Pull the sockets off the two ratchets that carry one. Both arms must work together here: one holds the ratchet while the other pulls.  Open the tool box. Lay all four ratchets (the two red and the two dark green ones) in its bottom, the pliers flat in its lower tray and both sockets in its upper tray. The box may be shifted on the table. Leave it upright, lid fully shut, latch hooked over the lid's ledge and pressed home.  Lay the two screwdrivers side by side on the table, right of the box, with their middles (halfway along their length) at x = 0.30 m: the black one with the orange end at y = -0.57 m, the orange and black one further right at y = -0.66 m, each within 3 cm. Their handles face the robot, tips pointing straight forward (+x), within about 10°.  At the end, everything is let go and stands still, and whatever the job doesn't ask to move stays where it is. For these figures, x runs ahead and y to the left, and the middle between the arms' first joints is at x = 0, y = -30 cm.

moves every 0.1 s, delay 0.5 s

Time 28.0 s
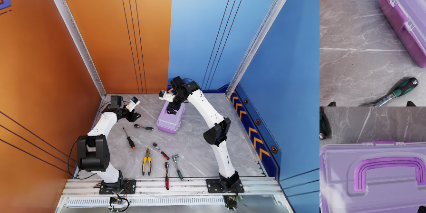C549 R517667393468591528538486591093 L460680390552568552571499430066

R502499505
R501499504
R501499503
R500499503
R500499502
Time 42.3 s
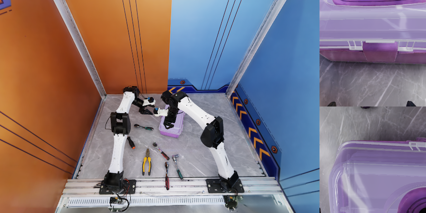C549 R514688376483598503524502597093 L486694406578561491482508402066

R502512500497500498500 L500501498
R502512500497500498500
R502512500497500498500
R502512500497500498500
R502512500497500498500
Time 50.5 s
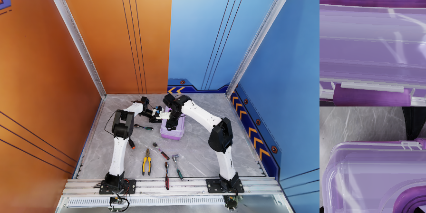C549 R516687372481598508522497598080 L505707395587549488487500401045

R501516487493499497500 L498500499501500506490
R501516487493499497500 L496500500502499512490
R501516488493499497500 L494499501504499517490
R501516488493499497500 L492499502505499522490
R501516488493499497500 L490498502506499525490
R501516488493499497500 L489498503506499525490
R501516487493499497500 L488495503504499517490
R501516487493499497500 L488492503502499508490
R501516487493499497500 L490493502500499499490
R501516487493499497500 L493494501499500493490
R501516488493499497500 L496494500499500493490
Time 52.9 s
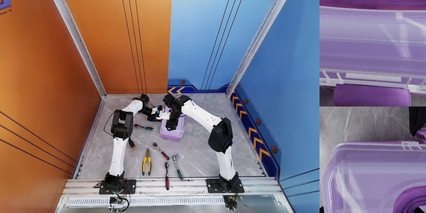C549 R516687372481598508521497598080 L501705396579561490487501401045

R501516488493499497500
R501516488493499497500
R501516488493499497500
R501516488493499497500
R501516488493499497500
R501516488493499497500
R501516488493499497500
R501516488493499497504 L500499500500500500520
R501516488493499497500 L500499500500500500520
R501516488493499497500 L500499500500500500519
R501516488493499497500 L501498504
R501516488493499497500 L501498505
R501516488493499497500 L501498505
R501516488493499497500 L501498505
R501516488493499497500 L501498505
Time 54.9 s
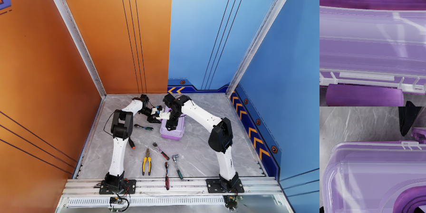C549 R516688372481598508521497598079 L501705395579561489486500401064

R501511492494499497500 L487487495498495501500
R501505496494499497500 L493486493497492501500
R502502498494499499500 L495483493498488501500
R503499499495499501500 L495482497498485502500
R504495497497499506500 L495483500498483502500
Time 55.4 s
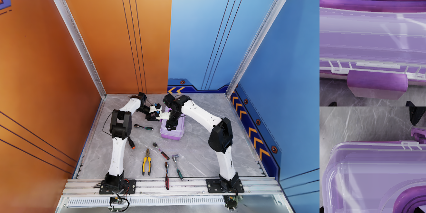C549 R516688372481598508521497598079 L496701398579561492488502401064

R506491497499499511500 L495485503498481503500
R508487496500499515500 L494487503498479504500
R509484496500499518500 L493487504498478505500
R509483496500500519500 L493484506498476505500
R508482496501500520500 L494482506499474505500
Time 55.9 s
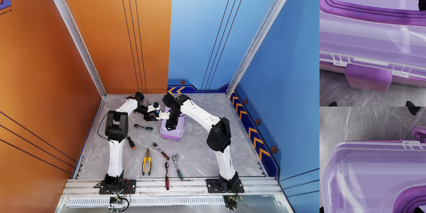C549 R516688372483598506521498598079 L495695394580560499500498400064

R509482495501500521500 L495482505498472505500
R509482495501500522500 L494481505498470505500
R511483494501500522500 L495480506498466505500
R512484494501500522500 L496480505498464505500
R513485494502500522500 L498481504497461505500
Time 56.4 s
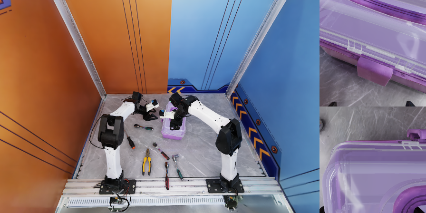C549 R521684371467594509519497598079 L493689393577562515524494403064

R515486493502500522500 L500481504497459505500
R517487493502499523500 L501483504497457505500
R518488492503499523500 L501485503497456505500
R519490491503499524500 L501487502497456505500
R521492491503498525500 L499486501498456505500
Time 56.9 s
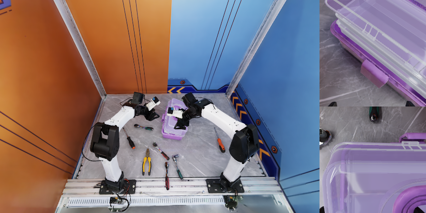C549 R526679370444582513519498598079 L494681390565568535555491417064

R522495490504498525500 L497482503500459505500
R523497490504497526500 L494481506501463504500
R523500490505497526500 L489488508501470504500
R524502489505497527500 L487497509501476505500
R520505490505497524500 L487505509501483505500
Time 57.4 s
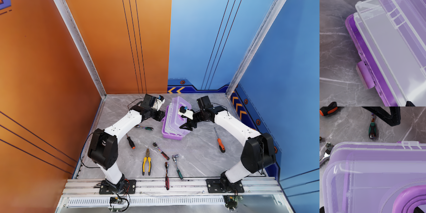C549 R534675368423561518521498598079 L502677385542575551583490446064

R516506490505497520500 L489506508501488505500
R510506493503498513500 L492502509502491504500
R505506494502498509500 L493501509503493504500
R501506495501498505500 L494500510503494504500
R499506496501498502500 L495500510504495504500
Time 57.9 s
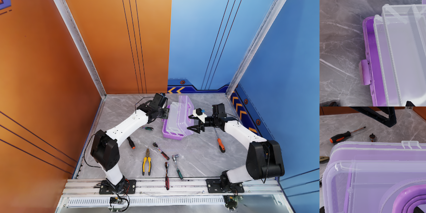C549 R546673366406528521521499598079 L503671384525576559595491471064

R498506496 L496500508503496503500
R498506497 L496499506503497503500
R498506497 L498497504503498501500
R498506497 L499497503
R498506497 L501498502
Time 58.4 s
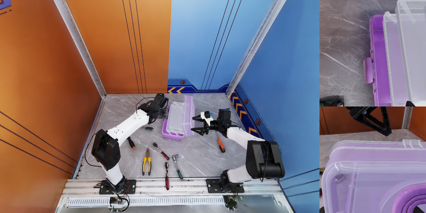C549 R549674365404516521521500598079 L502672385521577560597493475064

R498506497 L501498502
R498506497 L502498501
R498506497
R498506497
R498506497
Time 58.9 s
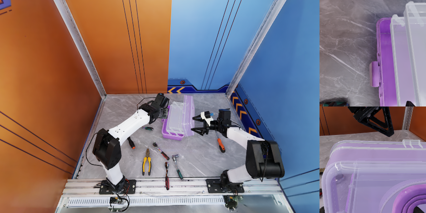C549 R549674365403515521521500598079 L501672386517576562597496478064

R498506497
R498506497 L514506496499500500494
R498506497 L528511492499500500494
R498506497 L538516490499499500488
R498506497 L540519490500498500488
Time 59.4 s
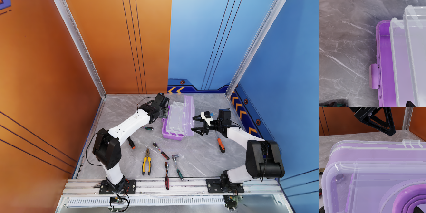C549 R549674365403515521521500598079 L501671387518576563597496478064

R498506497 L527520495500496500488
R498506497 L516520500501496500488
R498506497 L506521503502496499488
R498506497 L500523504502496500490
R498506497 L496522502500497501495
R498506497 L494517502499498502500
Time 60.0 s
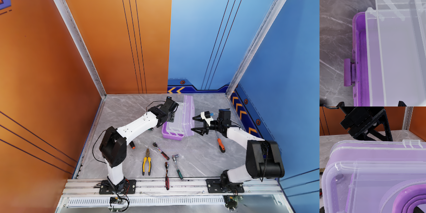C549 R549674365403515521521500598079 L516678381519577561597496475046

R498506497 L495511502
R498506497 L494511500
R498506497 L494512499498499503500
R498506497 L494512498498499503500
R498506497 L494511498498499503500
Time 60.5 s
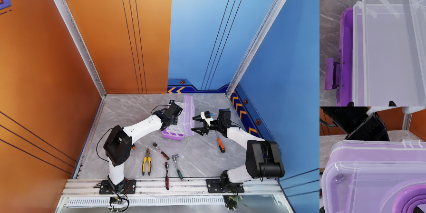C549 R549674365403515521521500598079 L518682382519575563597494477033

R498506497 L495509498
R498506497 L497506499
R498506497 L498502500
R498506497
R498506497
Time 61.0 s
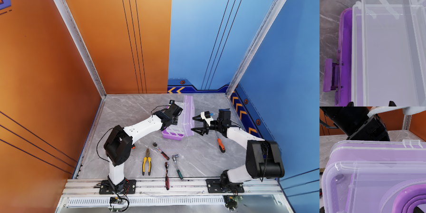C549 R549674365403515521521500598079 L518684382519575563597495477033

R498506497
R498506497500499500515 L499500500500500500495
R498506497500499500515 L499500500500500500495
R498506497500499500511 L499500500500500500494
R499505499 L499500500500500500494
R499504499497500499500 L499500500500500500494
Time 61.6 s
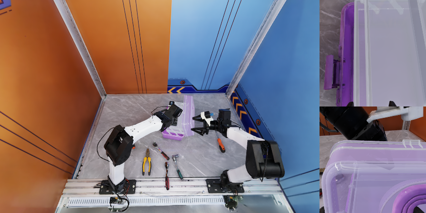C549 R549674365403515521521500598079 L518685382518576563597496477033

R499504500496501499500 L499500500500500500494
R500504500496501500500 L499500500500500500494
R500503500496501500500 L500500500500500500494
R500503500495501500500 L500499500500500500494
R500504500495501500500 L501499500500500500494
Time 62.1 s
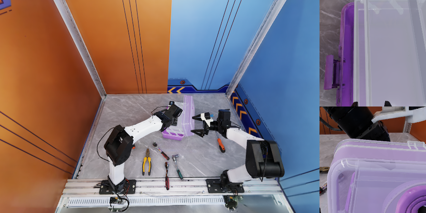C549 R549674364403514520519495598093 L518685382518576563597496477023

R500504500495501500500 L500499500500500500495
R500503500496501500500 L500499500500500500495
R500503500495501500500 L501499500500500500495
R500503500495501500500 L501499500500500500495
R500503500495501500500
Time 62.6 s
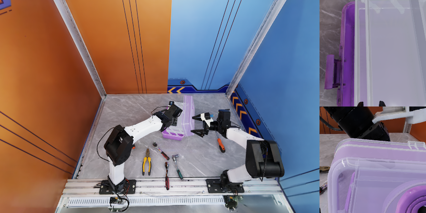C549 R549674364403514519519495598093 L517685382518576563597496478012

R500503500495501500500
R500503500496501500500 L502499499
R500503500496501500500 L503499499
R500503500496501500500 L502499499
R500503500496501500500 L502499499
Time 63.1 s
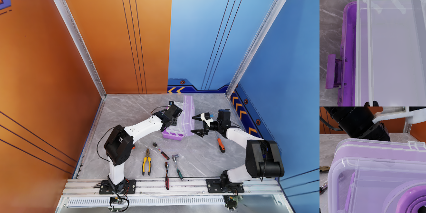C549 R549674364403514519519495598093 L517685382517576563598496480002

R503503500495501497500 L502499499
R505502499495501494500 L502499499
R511501498493502487500 L502499499
R517500497494502481500
R524495498494503477500 L508495498
R531491499495504475500 L515491497
R541479507495506474500 L521489495
R548467515496507473500 L526488493
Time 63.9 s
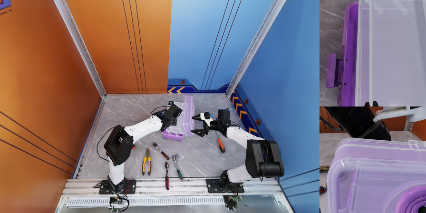C549 R549674364403519518518498598093 L517685382517576563598496480002

R550461520497508474500 L527490492
R548461517497508476500 L529492491500497497500
R539469511497506480500 L530494491499497495500
R533473508498505484500 L531495491499497495500
R524480504500504488500 L528500492499496495500
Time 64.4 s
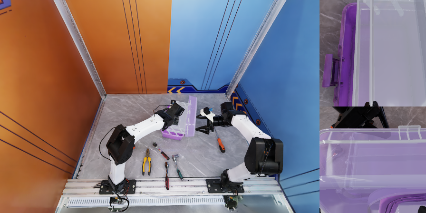C549 R560670368416550521526504596093 L521683382516576563597499477002

R519482503502503492500 L524503493499495497500
R512484503504501495500 L520507494499494498500
R508483505506500498500 L517509496500494499500
R505484506508500499500 L514510497500492499500
R504484506509499500500 L513510498500492499500
